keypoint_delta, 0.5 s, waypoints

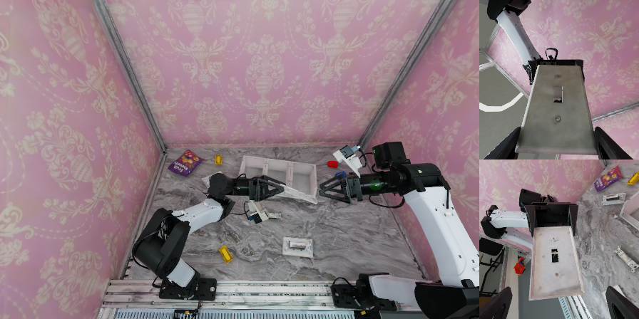R 231 526 336, -92 37 12, 35 67 65, 92. L 111 551 359, 96 -21 -18, 27 71 65, 70. Camera 897, -2 76 65, 100 3 0

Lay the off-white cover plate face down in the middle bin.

R501499495498495498500498508 L500500500494485485506516514
